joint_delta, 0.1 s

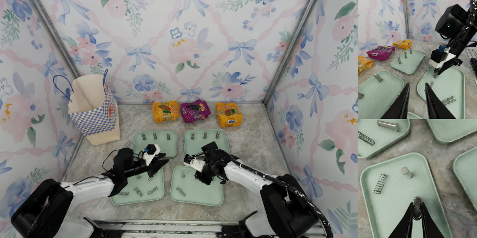R joints 26 81 40 -25 -17 -34, 246 -126 52, 21 44 -87, 89 -45 -1, 17. L joints -33 84 29 38 30 8, 284 21 151, 42 -87 -25, -90 -44 2, 30. Camera -103 -56 878, 64 1 -76, -3 -100 -3

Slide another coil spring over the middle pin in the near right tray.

R500500500500501500520 L500500500500500500501
